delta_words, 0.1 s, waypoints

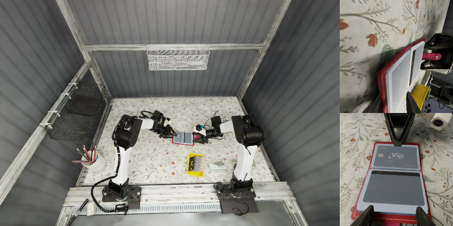R 161 859 492, -87 49 6, 7 -1 100, 53. L 20 854 504, 81 58 -9, 58 -82 -5, 30. Camera 876, -1 77 64, 100 1 0

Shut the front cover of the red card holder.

R down 3 near 4 tipnear 2 tipright 1 close 1 L right 4 down 2 near 3 tipnear 1 cw 1 open 1
